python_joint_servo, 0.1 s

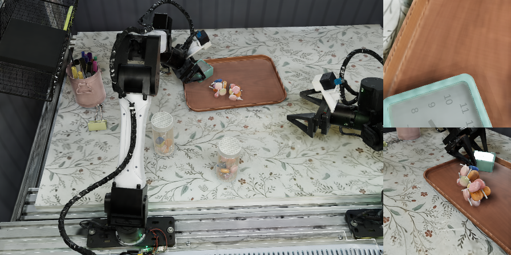R joints 12 79 14 46 -44 -13, 280 -121 119, 51 83 -21, 85 -53 -1, 90. L joints -7 138 106 -30 40 50, 530 127 28, 27 -67 -69, -93 -37 0, 67. Camera -399 182 861, 64 -3 -77, -4 -100 0
right.servo_j([0.211, 1.372, 0.247, 0.803, -0.777, -0.227])
right.gripper.move(0.090)
left.servo_j([-0.130, 2.409, 1.845, -0.528, 0.696, 0.875])
left.gripper.move(0.067)

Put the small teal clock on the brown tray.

left.servo_j([-0.130, 2.417, 1.856, -0.545, 0.692, 0.874])
left.gripper.move(0.032)
